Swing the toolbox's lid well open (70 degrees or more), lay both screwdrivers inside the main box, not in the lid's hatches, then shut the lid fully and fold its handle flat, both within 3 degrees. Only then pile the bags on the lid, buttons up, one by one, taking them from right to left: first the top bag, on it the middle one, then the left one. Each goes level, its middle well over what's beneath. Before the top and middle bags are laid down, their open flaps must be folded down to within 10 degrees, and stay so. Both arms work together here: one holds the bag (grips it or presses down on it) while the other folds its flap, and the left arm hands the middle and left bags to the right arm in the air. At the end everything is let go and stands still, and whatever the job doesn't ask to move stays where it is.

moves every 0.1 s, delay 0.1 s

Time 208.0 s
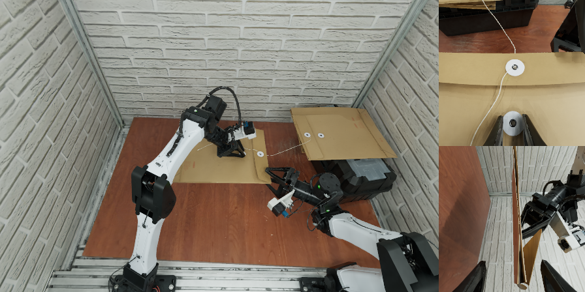C551 R538665360412502547498400502060 L521665380571570497498497400023

R491496498499496500500
R493495499499497500500
R494495500
R494496500
R495496499
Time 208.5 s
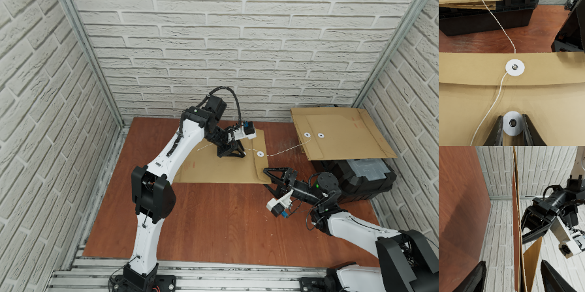C551 R536665360411502545498400502060 L521665380571570497498497400023

R496499499
R498501499
R499502500
hold
hold
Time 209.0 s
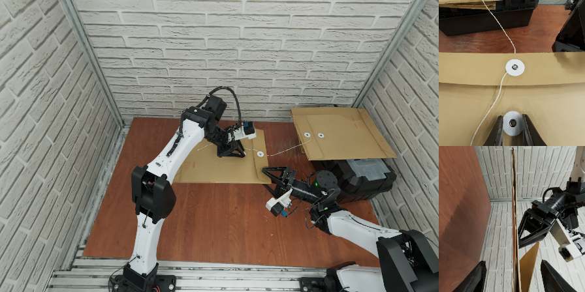C551 R535665360410503543498400503060 L521665380571570497498497400023

hold
R500498500500500500490
R500496500500500500490
R500496500500500500460
R500496499501500501460
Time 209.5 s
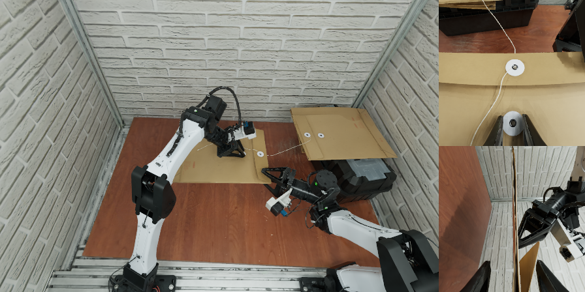C551 R535665360410504543498400504042 L521665380571570497498497400023

R500497499501500501467
R500497499501500501487
R501497499
R501497499
R501497499
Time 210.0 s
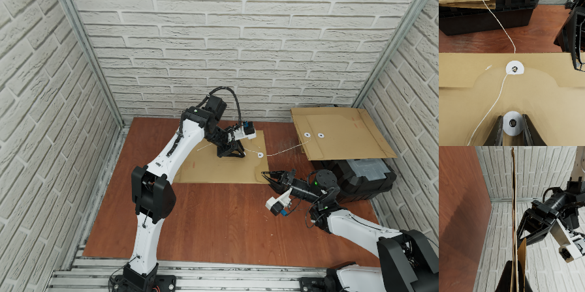C551 R535664360410503543498400504005 L521665380571570496498497400023

R501497499
R501497499
R501497499
R501498499
R501497499
R501498499
R501498499
R500498499
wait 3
L500500501501500501508
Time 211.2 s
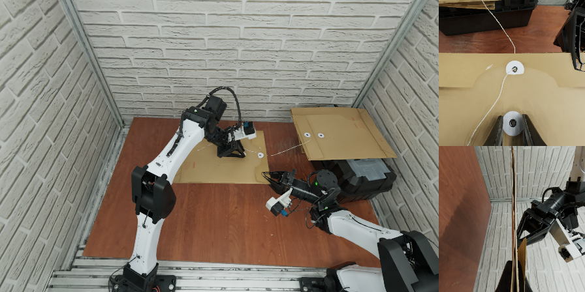C551 R535664360410503543498400504005 L522665380571570496498496400023

hold
hold
hold
hold
L498498501501500501514
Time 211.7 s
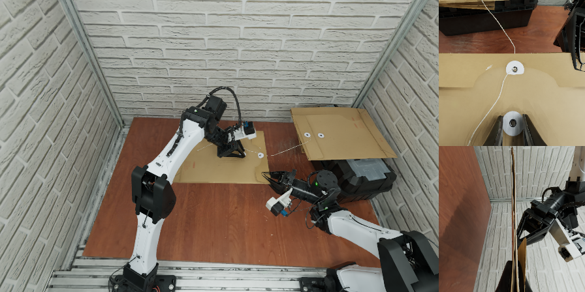C551 R535664360410503543499400504004 L522665380571570496498496400023

L497498501500500501513
R506499504501505499497 L490488499499499501508
R512500508501511499497 L483480496
R521502512500518499497 L475479489496496501500
R528506515498524498497 L466482484495492501500
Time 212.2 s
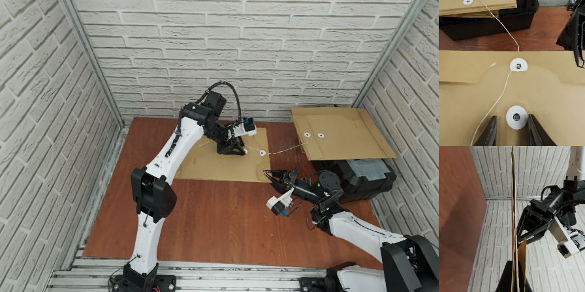C551 R537660359411499546501400500004 L521659381572570500498502400036

R533510518497528498497 L462488476494489501506
R536509519497530498497 L462480473497487500506
R538507520498531498497 L462474473500484498509
R539509519497531498497 L462474475501482498506
R532514516496525498497 L469480482500485498500
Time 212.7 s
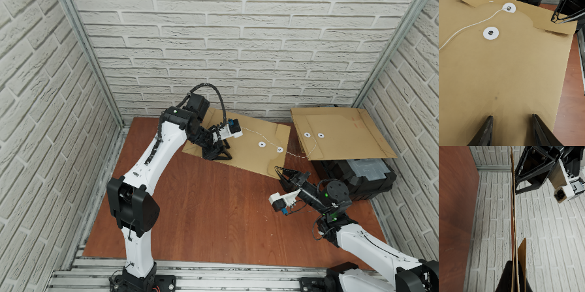C551 R547658362429496570502400497004 L507656373569572506511498401045

R533517514495524497497 L469482483500484498505
R533519513494525497497 L467484482499483498505
R528517510494521497497 L471489483498486498500
R531516510495523497497 L482487489500490498500
R534517511494525497497 L493490494500495497500
